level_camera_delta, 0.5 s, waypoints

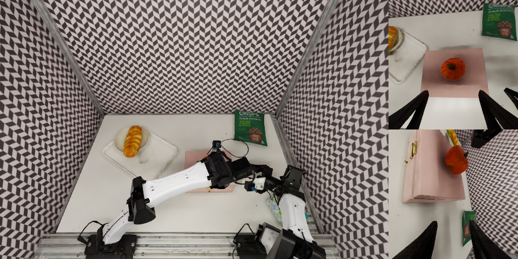R 235 755 364, -61 43 66, 9 -79 60, 54. L 71 689 354, -5 78 63, 100 6 0, 89. Camera 894, -1 78 63, 100 1 0

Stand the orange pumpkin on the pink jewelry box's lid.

done
